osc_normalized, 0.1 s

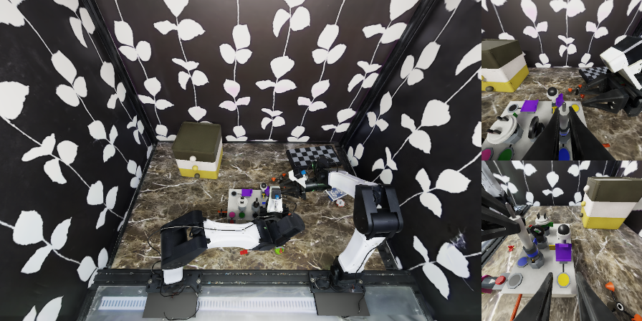R 332 -127 142, 3 94 -33, 100 -3 0, 33. L 262 -63 193, 97 -4 -25, -3 -100 3, 14. Camera -118 68 886, 63 -1 -77, 0 -100 1

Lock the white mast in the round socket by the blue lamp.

[0.000, 0.000, 0.000, 0.000, 0.000, 0.000, 0.26, -0.001, 0.000, -0.012, 0.012, 0.002, -0.001, 1.00]
